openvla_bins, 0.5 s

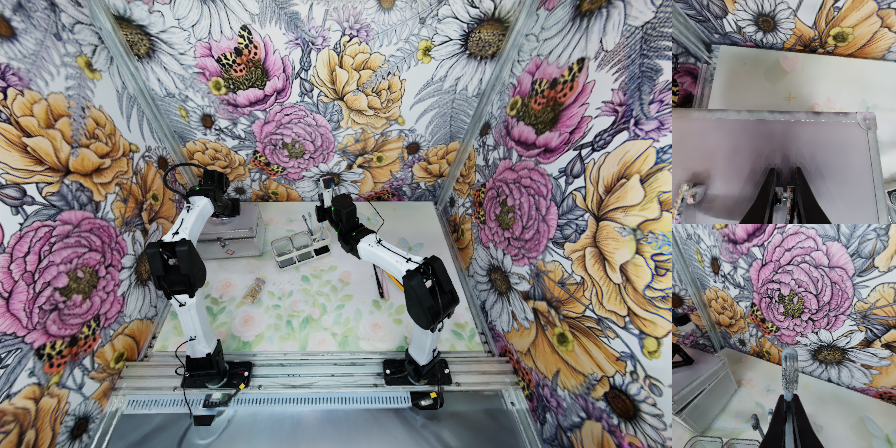R -50 -93 859, -43 -59 68, 90 -31 31, 7. L -405 -47 987, -6 14 99, 99 -8 7, 17. Camera 902, 0 -65 -76

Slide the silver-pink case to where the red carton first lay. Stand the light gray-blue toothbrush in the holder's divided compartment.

128 129 129 127 128 126 0 127 130 128 126 127 129 0
